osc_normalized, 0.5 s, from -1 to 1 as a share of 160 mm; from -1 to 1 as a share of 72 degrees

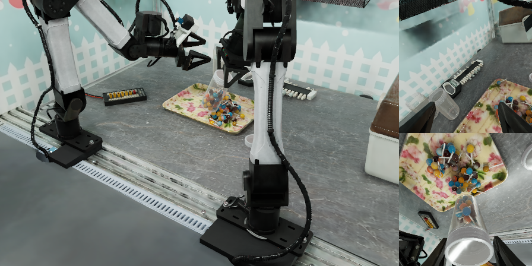R 306 -19 172, -7 35 -93, -64 -73 -23, 55. L 397 112 190, 73 -66 -17, -67 -66 -34, 79. Camera -550 -517 629, 69 47 -55, 56 -83 0

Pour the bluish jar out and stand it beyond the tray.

[0.474, -0.254, -0.035, 0.122, 0.091, -0.335, 0.14, -0.176, -0.594, -0.078, 0.135, -0.027, -0.011, -0.71]
